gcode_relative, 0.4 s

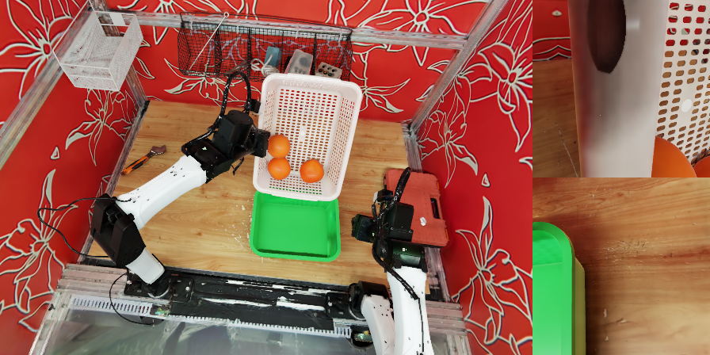R 213 -291 152, 62 11 -78, -5 -98 -18, 60. L 400 25 287, 76 -45 -47, -38 -89 25, 9. Camera -154 -16 971, 51 3 -86, 10 -100 2

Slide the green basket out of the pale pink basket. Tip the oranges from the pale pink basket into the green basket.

T1 G91 G1 X3.6 Y-11.3 Z7.0 A-0.1 B0.1 C0.2 S59.8
T2 G91 G1 X0.6 Y-3.0 Z-3.0 A-0.2 B-0.5 C0.1 S0.0
